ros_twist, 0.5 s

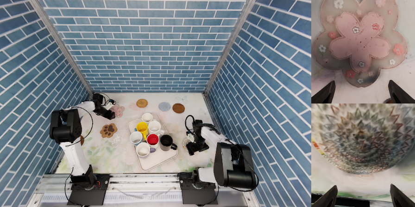R 160 -333 35, -21 -6 -98, 31 -95 -1, 79. L 455 313 30, 28 -15 -95, -43 -90 1, 84. Camera -56 -60 801, 64 -1 -77, -1 -100 1

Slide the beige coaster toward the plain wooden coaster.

right_twist: {linear: {x: -0.005, y: 0.006, z: -0.031}, angular: {x: 0.01, y: 0.05, z: -0.02}}
right_gripper: {position: 0.078}
left_twist: {linear: {x: 0.001, y: -0.004, z: -0.027}, angular: {x: -0.01, y: 0.01, z: 0.00}}
left_gripper: {position: 0.083}
